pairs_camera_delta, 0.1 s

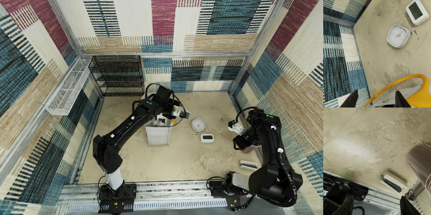R 430 206 748, 1 63 78, 89 -35 28, 60. L 96 13 767, 65 9 75, -28 95 13, 46. Camera 883, -1 -63 -78

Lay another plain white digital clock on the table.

R: position x=+0 y=+0 z=+0 rotation rx=-0.1 ry=+0.0 rz=+0.0 grip=+1 | L: position x=-61 y=+13 z=+5 rotation rx=-19.0 ry=-1.0 rz=-1.0 grip=-1
